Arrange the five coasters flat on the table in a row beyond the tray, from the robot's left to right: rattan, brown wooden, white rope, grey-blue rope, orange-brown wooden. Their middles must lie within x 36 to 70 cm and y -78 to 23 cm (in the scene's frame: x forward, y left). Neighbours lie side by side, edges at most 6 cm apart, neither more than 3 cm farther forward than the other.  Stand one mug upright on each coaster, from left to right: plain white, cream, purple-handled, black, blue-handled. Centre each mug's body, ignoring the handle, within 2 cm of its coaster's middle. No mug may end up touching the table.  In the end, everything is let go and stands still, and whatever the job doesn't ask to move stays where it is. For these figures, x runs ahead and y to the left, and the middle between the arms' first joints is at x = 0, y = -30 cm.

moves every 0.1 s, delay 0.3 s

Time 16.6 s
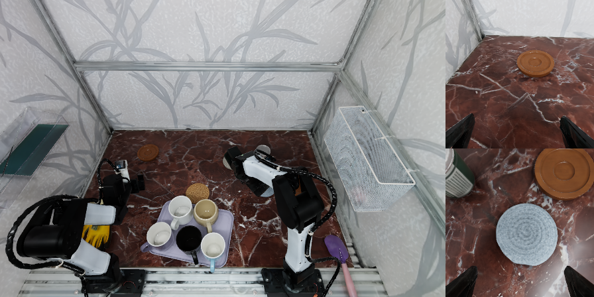C550 R544707372541586530560500420094 L403701377489541591599506510093

R517499520496469503500 L530497500495529508500
R518499519496469503500 L530494501495530508500
R518498520496468503500 L530493501496530508500
R516498520496469503500 L529494499496530508500
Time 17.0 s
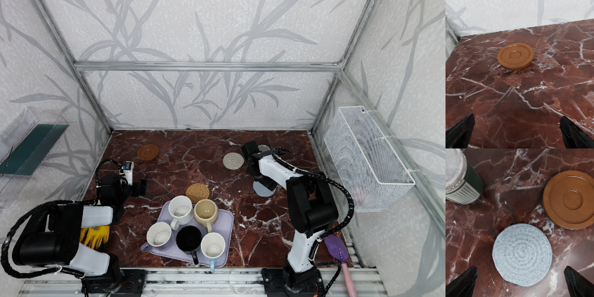C550 R552706376531589534577498436094 L410703375507547588598512486093

R514498519497469503500 L530496497495530507500
R511496518498472504500 L529497496495530507500
R508494520500475504500 L529497495494530507500
R505494518501479503500 L529499494494530507500
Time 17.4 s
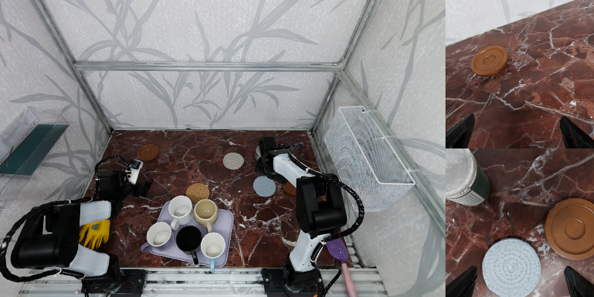C550 R561706380518592535591497460094 L418702376528554579588518457093

R503497515501483502500 L530503492493530507500
R500501511500488502500 L531506490492530507500
R500502509500492502500 L532506489491531506500
R500504508500495502500 L533504488491531506500
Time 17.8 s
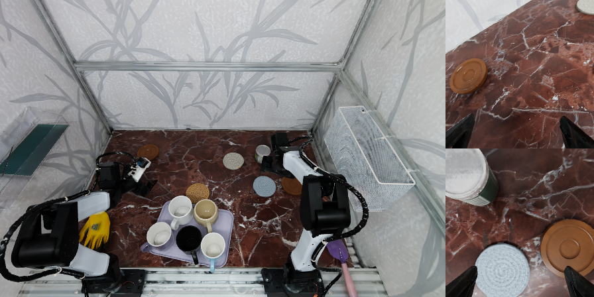C550 R563703383511592537597499475094 L424700376541559570575522438093

R501506506500497501500 L531504488491531506500
R501506505 L531504486491531506500
R502506505 L531505484491531505500
R502506505 L531504483490531505500
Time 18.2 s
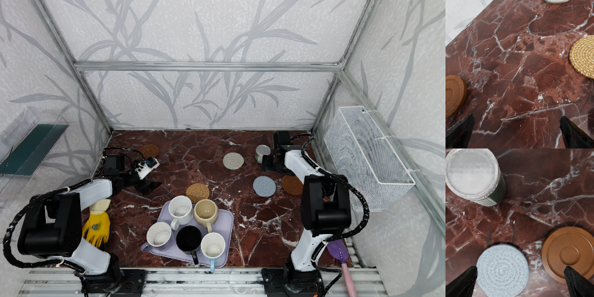C550 R562702384508592538598500480094 L432701376553568551551522417093

R501505505 L530504482490530505500
R500501505 L529503482490530505500
R499498504 L528503481489530504500
R499498503 L527502480488529504500
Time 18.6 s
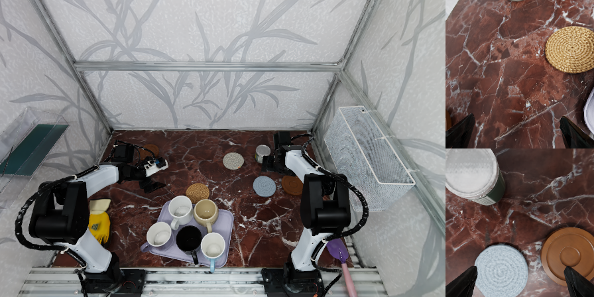C550 R563704384507593537598500481094 L439702376558575533528520406093

L527502479488529504500
L526501478488529505500
L525502477488529506500
L522505478488528507500
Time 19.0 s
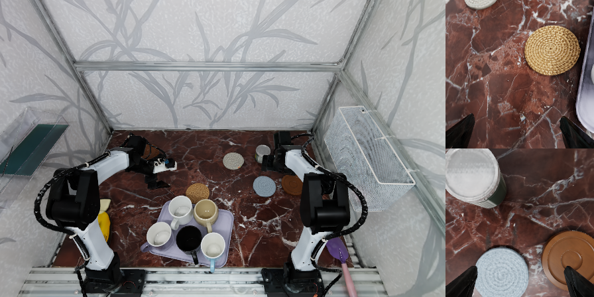C550 R563704385507592538598501481094 L448702376558581510496515401093

L520507478487527507500
L515512480487521506500
L510514482489516505500
L505515483490511504500
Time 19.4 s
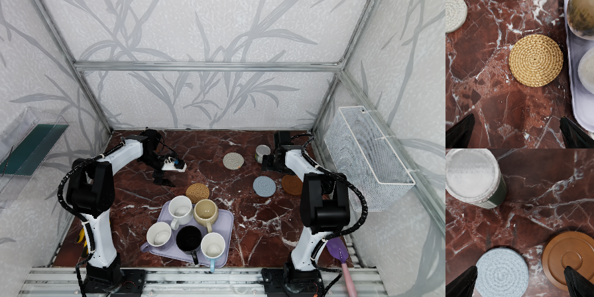C550 R563704385507592538598501481094 L456703375554584493472510405093

L504512486491509503500
L503507489493506501500
L503506490494504501500
L502506489494503500500
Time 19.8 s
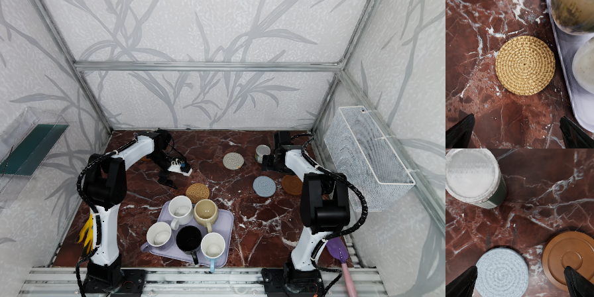C550 R563704385507592538598501481094 L459708374549586483460504408093

L503508490493502500500
L503510491493502500500
L504510492494502500500
L504506493495502500500
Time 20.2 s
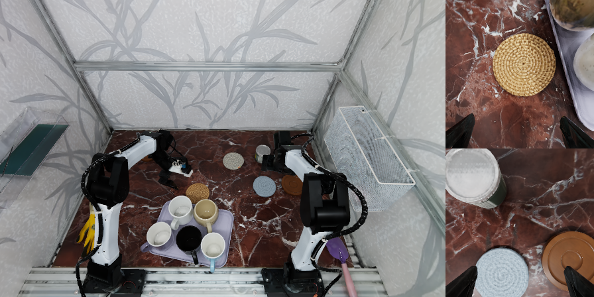C550 R563704385507592538598501481094 L459709374548586481458504409093

L504503493496502500500
L503502493496502500500
L503501493495502499500
L503501493495502499500
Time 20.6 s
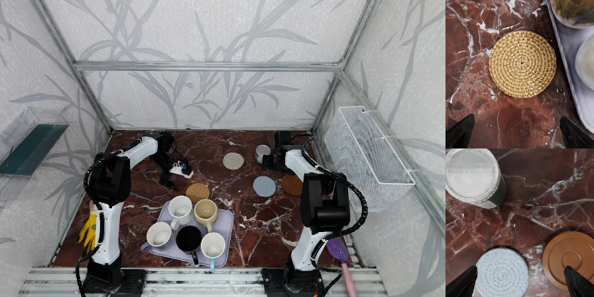C550 R563704385507592538598501481094 L459711374547586480458502409093

L503501493495502499500
L502501491495501499500
L502499491496501499500
L502498494497500499500
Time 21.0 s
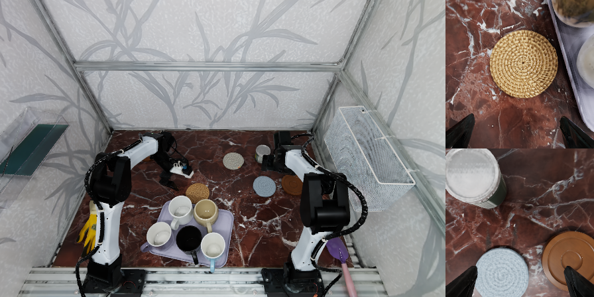C550 R563704385507592538598501481094 L459712374547586479457501410093

L502499496
L502499498
hold
hold
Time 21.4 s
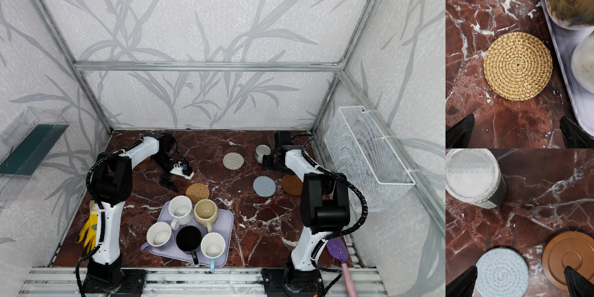C550 R563704385507592538598501481094 L459712372547585476456499410093

hold
hold
hold
L502512500
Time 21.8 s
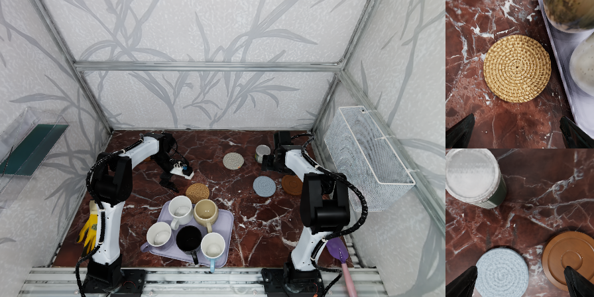C550 R563704385507592538598501481094 L460711372547585476456499410093

L505523499
L505531498
L504534497
L504527499
L505520501
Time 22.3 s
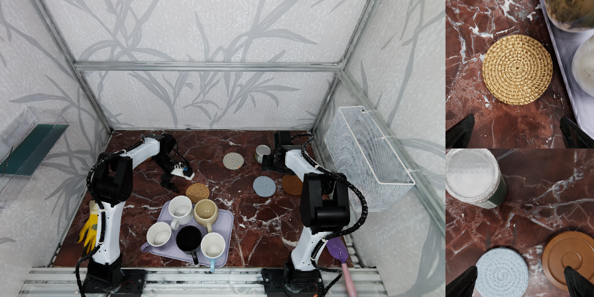C550 R563704385507592538598501481094 L461717371547584474456498410093

L509510501
L512506498
L515504493
L517502491
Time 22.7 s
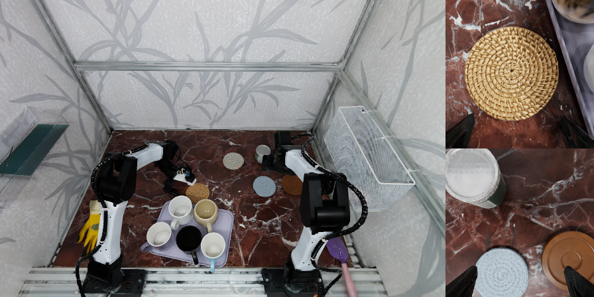C550 R563704385507592538598500481094 L463721370549584475456499410093

L522503492500501503500
L526504495501502504500
L531504498501503504500
L533504503502502503500
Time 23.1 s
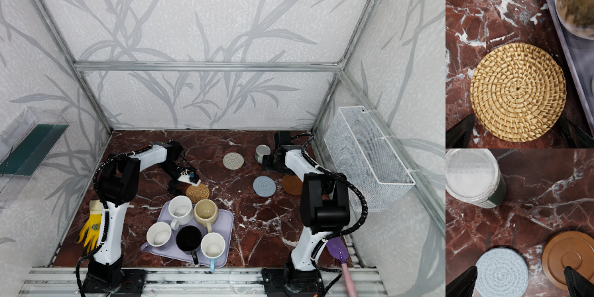C550 R563704385507592538598500481094 L469721368550583475455499411093

L534505506502501503500
L534504505501500503500
L535505506501499503500
L535505504501498503500
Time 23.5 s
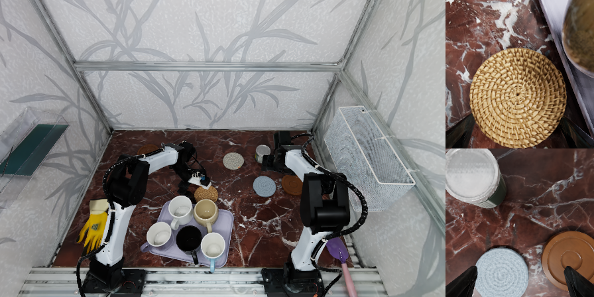C550 R563704385507592538598500481094 L481721366548583472450499413093

L534505503500497504500
L535506503500496504500
L532506505501496504500
L528507503501496504500
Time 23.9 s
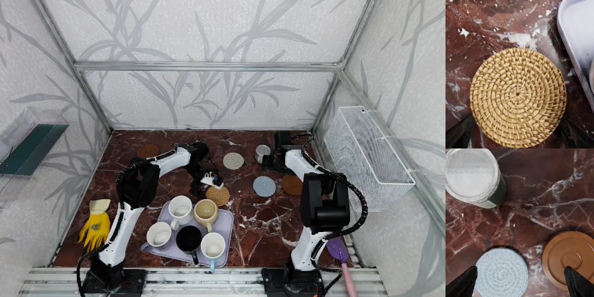C550 R563704385507592538598500481094 L494721366548583472449500414093

L518506505501497504500
L512505506501497504500
L504505506501497504500
L500505506501497504500
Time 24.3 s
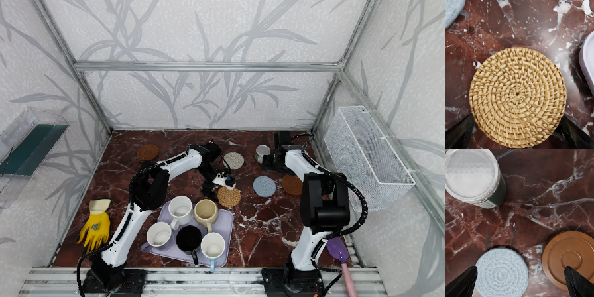C550 R563704385507592538598500481094 L506721366548583472450500413093

L490493509501498503500
L482482513502498503500
L483469513502499503500
L486459512503499502500
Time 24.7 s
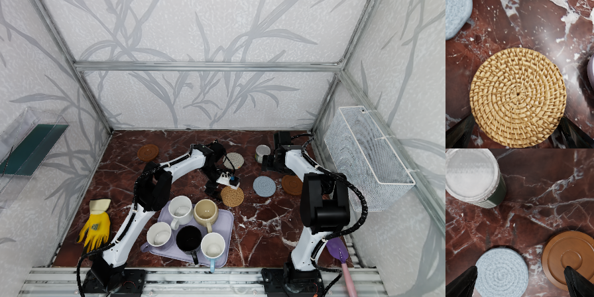C550 R563704385507592538598500481094 L507720366547583471451498413093

L491460512504499501500
L494470507503500502500
L493482504502500502500
L494489505503500502500
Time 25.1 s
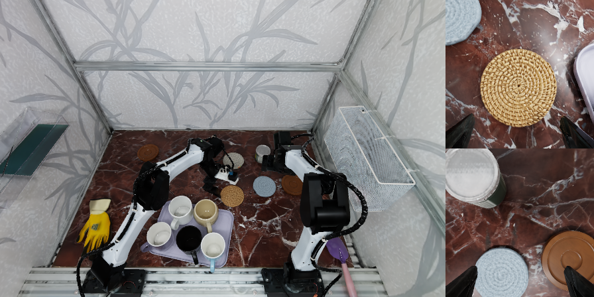C550 R563704385507592538598500481094 L506712368547583472452498413093

L493499504502500503500
L494500505502500502500
L495500507503500502500
L496500509504499501500
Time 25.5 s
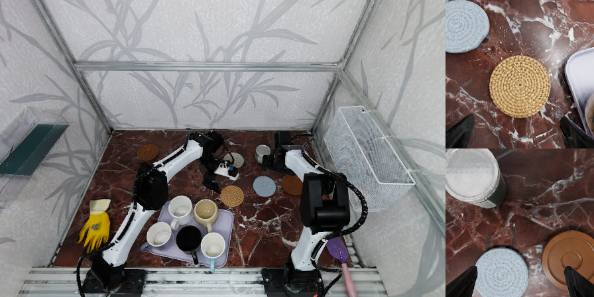C550 R563704385507592538598500481094 L505707368547583471451497413093

L497500508504499501500
L497501506
L497501505
L498500503
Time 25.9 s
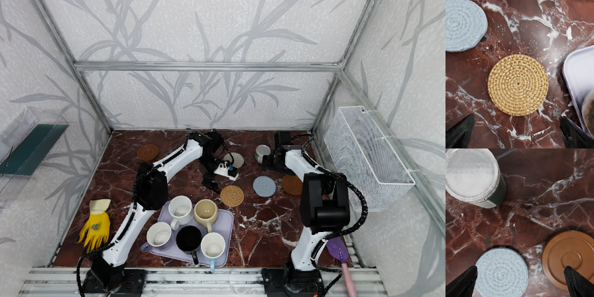C550 R563704385507592538598500481094 L505707368546584472451497413093

hold
L500497500
L501497499
L501496499
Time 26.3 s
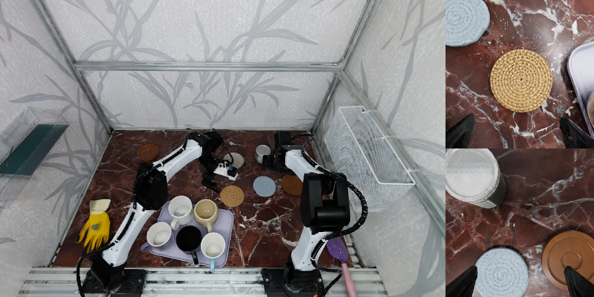C550 R563704385507592538598500481094 L504708370545585474452498412093

L501496499
L501495499
L501495499
L501495500
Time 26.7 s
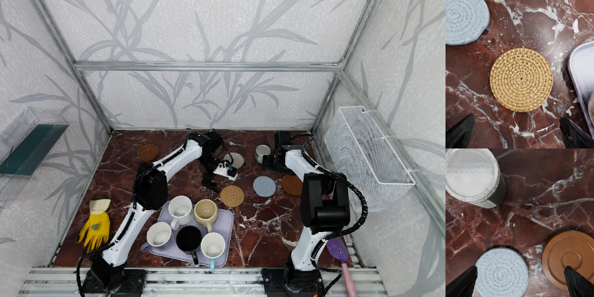C550 R563704385507592538598500481094 L504709370545585473452498412093

L501495500
L512493492
L522491485
L531490479
L539491473
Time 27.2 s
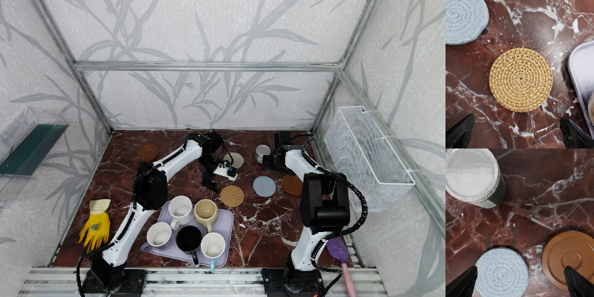C550 R563704385507592538598500481094 L504708369545585474452498412093

L540493473500500500500
L536494478
L527494488
L521504495
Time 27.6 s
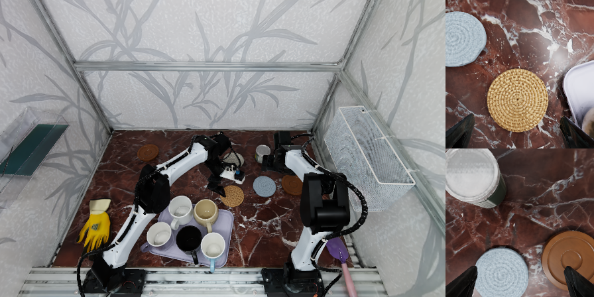C550 R563704385507592538598500481094 L515705360545585472450498413093

L517513499
L516518501
L516522500
L513526499
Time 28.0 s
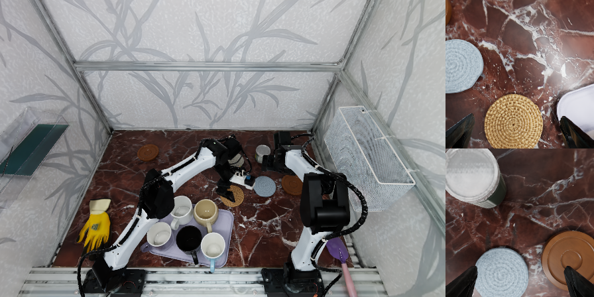C550 R563704385507592538598500481094 L521702357546585474451500413093

L509530500498500503500
L507530502498500503500
L507529503
L505529501498500503500
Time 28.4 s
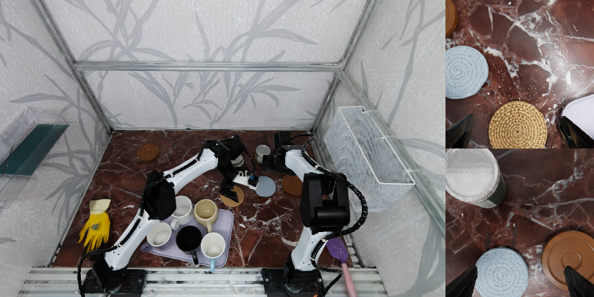C550 R563704385507592538598500481094 L524704357547584475451501413093

L505527500498500503500
L504525500
L504522500
L504521499
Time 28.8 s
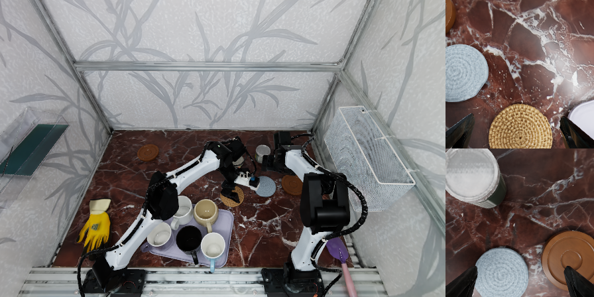C550 R563704385507592538598500481094 L525707358547585474451500413093

L504520499
L504520499
L502519499
L501513499
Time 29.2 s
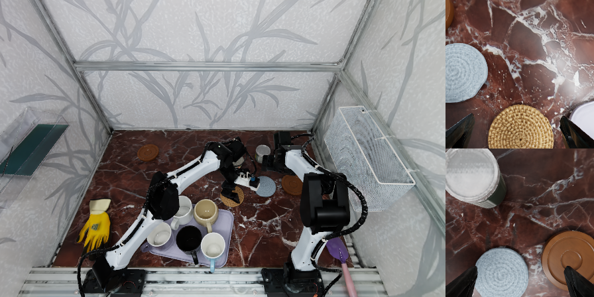C550 R563704385507592538598500481094 L525708358547585474451500413093

L501504500
L501498501
L501497501
L501497501
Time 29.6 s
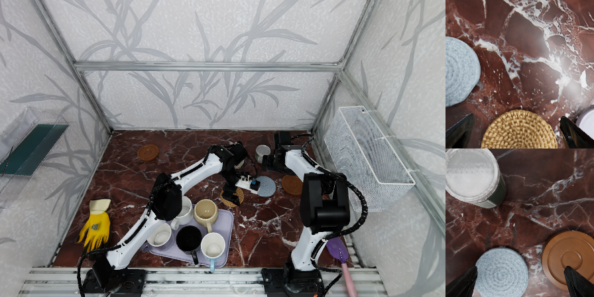C550 R563704385507592538598500481094 L525713357544585473451497413093

L500497500
L500498500
hold
hold
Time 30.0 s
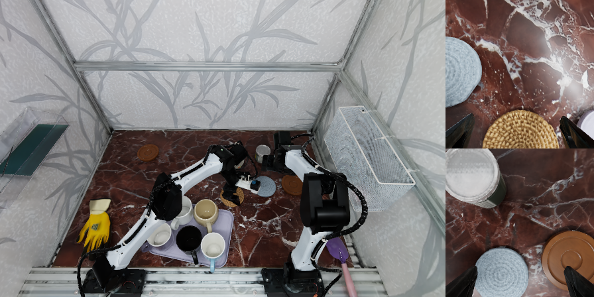C550 R563704385507592538598500481094 L526712358545585473451499413093

L505505496500499500500
L512510494500498500500
L512516491
L510518491500498500500
L503521493
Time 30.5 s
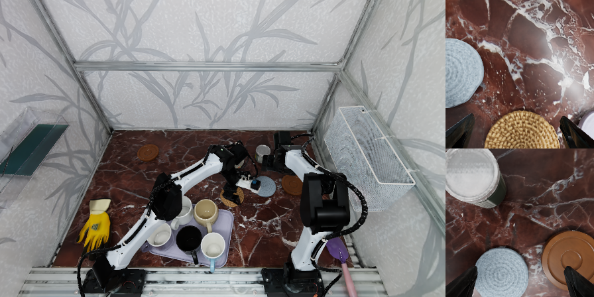C550 R563704385507592538598500481094 L527713357545585474452498412093

L500513499
L500503506503498497500
L497507506502498498500
L490506510
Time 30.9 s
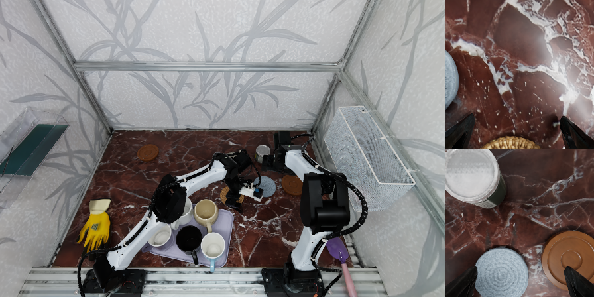C550 R563704385507592538598500481094 L529721353544585472452496412093

L482505513
L476506513
L470507515
L461506515500500503500
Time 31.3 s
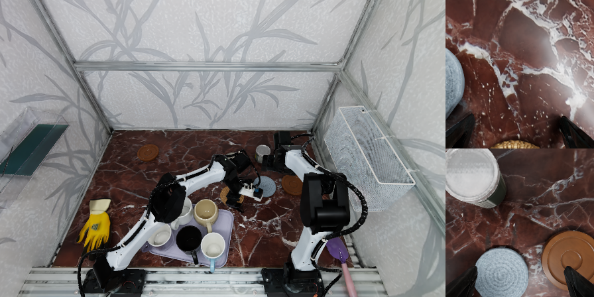C550 R563704385507592538598500481094 L529721354547584474452499412093

L454507513501502504500
L448507514501505505500
L446507514501506505500
L445506516501506505500
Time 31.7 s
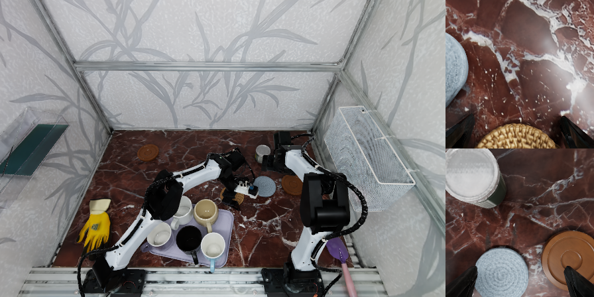C550 R563704385507592538598500481094 L522721358549583473452500412093

L442506515501506505500
L450506511501505505500
L450506513501502506500
L450505515502499506500
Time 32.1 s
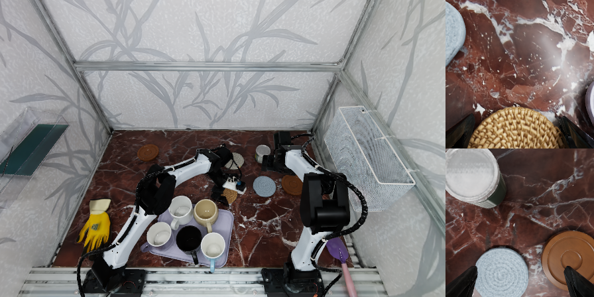C550 R563704385507592538598500481094 L511721362549582471449500414093

L455505513502498506500
L450505514502495506500
L448505515501492506500
L453505512501493505500
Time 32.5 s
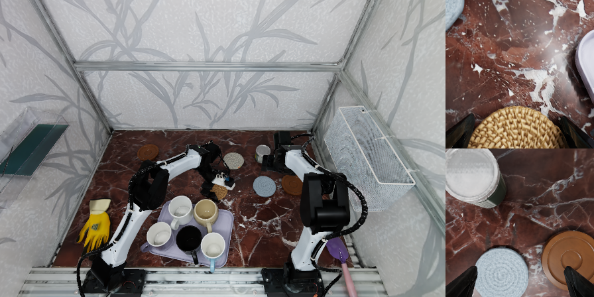C550 R563704385507592538598500481094 L500721367550582471450500414093

L450505511501491505500
L448506509501490505500
L453506506501491505500
L451506505500491505500
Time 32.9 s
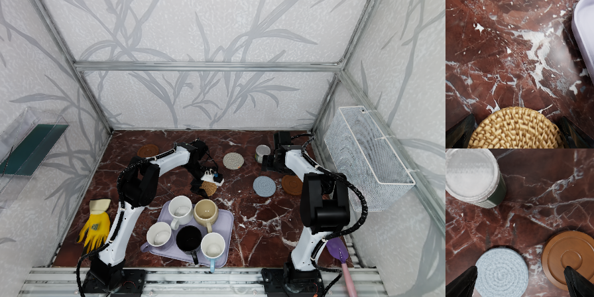C550 R563704385507592538598500481094 L489721371551582475456500410093

L449506503500491505500
L453506500500493505500
L449506498500494505500
L448507495500495505500
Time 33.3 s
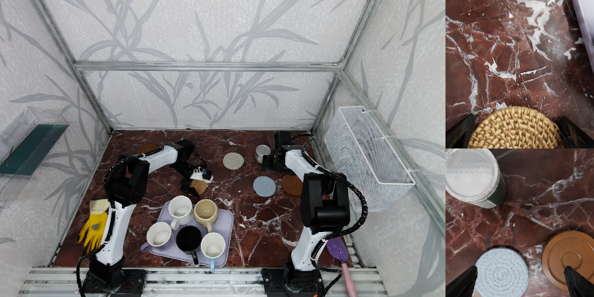C550 R563704385507592538598500481094 L476721373554582481466500406093

L455507493500497505500
L457506491500499506500
L459507490500500506500
L463507489500501506500
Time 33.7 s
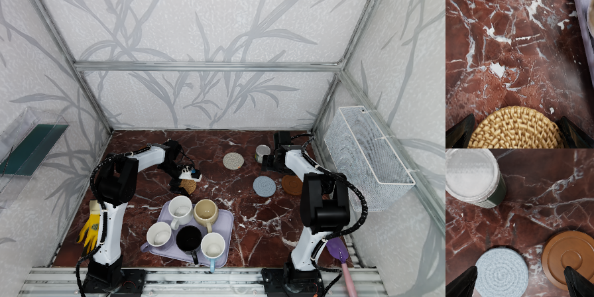C550 R563704385507592538598500481094 L464721373555582484473500404093

L466507490500501506500
L475507492500502506500
L481507492500502506500
L494501489500502506500
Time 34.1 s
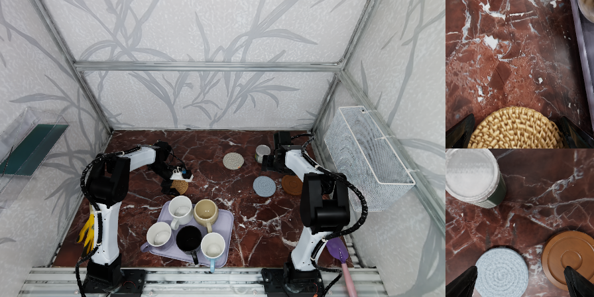C550 R563704385507592538598500481094 L457721372556582485475500403093

L503496486500502506500
L507485487500502506500
L511474490499501504500
L507463494
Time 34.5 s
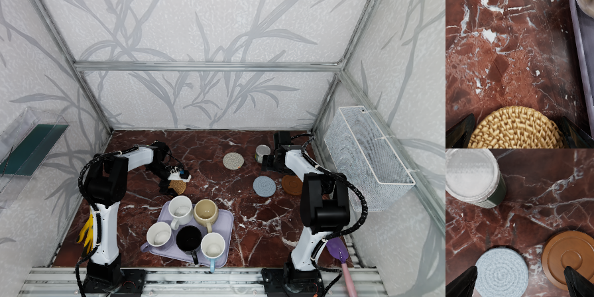C550 R563704385507592538598500481094 L457721372553583485474500404093

L502454499
L497457502
L496465500
L495477497
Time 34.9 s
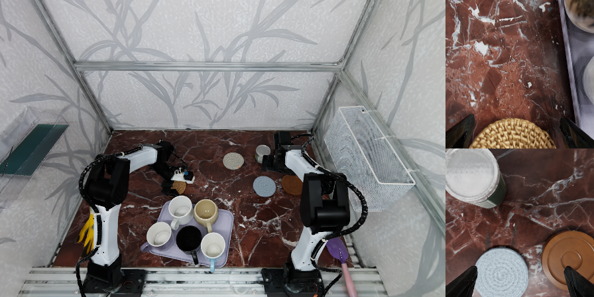C550 R563704385507592538598500481094 L460714371551585485472499404093

L495485495
L496488495
L497489497
L497489498
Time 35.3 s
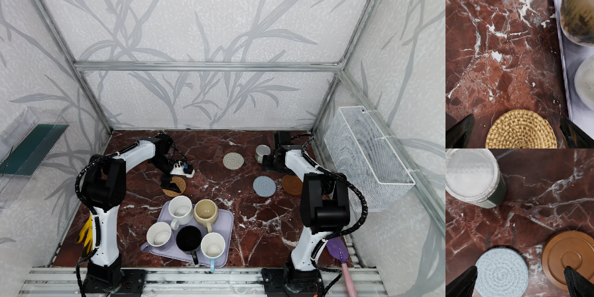C550 R563704385507592538598500481094 L460710371551585484472499404093

L497489499
L498491500
L499494501
L499498501
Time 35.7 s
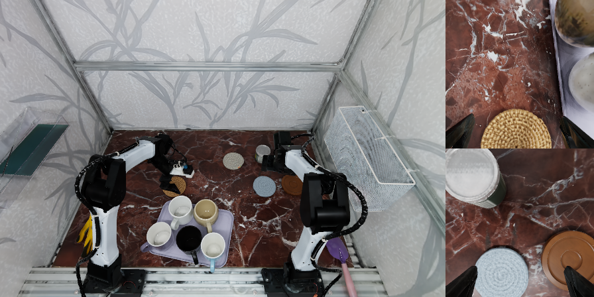C550 R563704385507592538598500481094 L460709370551585483472497404093

hold
hold
hold
hold
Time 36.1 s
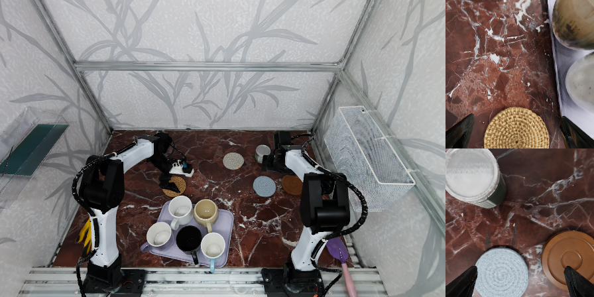C550 R563704385507592538598500481094 L459707371551585484473499404093

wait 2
L497501504501496500500
L493501507501492500500
L488501512501487500500
L485500515501483500500
L483500520502479499500
L482501522502476499500
L480501525502474499500
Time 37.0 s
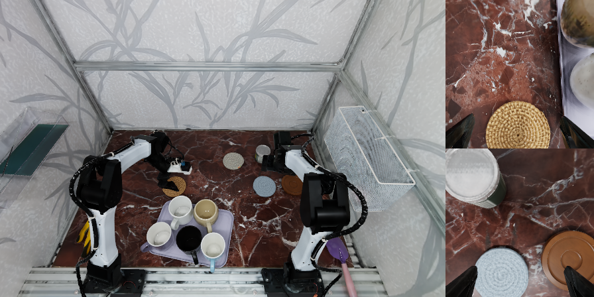C550 R563704385507592538598500481094 L455706374552585491485499401093

L480500527503472499500
L480500528503472499500
L480500529503472499500
L480499530504472499500
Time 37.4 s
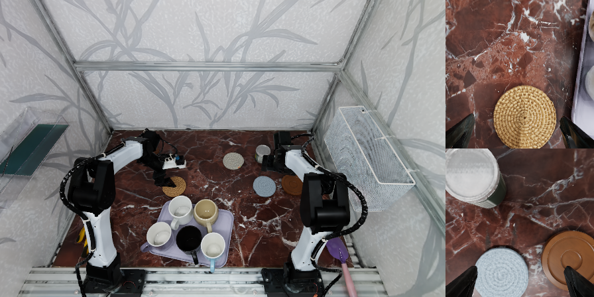C550 R563704385507592538598500481094 L449706379553585503508499400093

L479499530504471499500
L478499530504471499500
L478498532504471499500
L477498532505471499500
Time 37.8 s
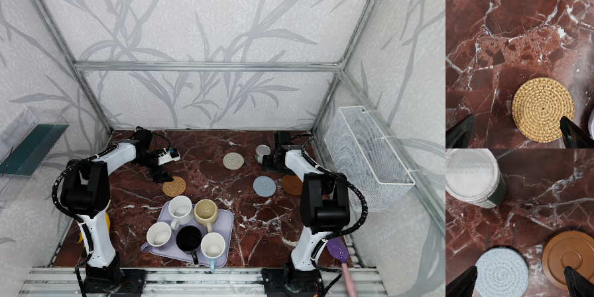C550 R563704385507592538598500481094 L442706387550584521538500408093

L476498531505471499500
L476497531505471499500
L475496532505470499500
L475496532506470500500
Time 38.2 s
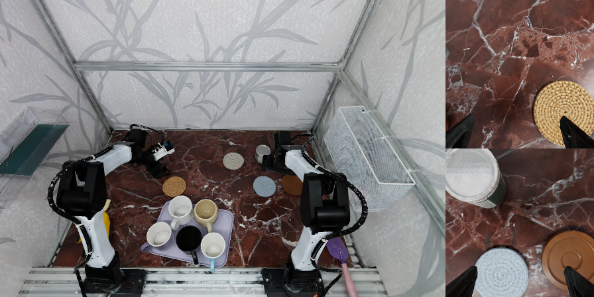C550 R563704385507592538598500481094 L436707393543584533560501420093

L474497532505470500500
L474497532505470500500
L473498533505470500500
L472498535506470500500
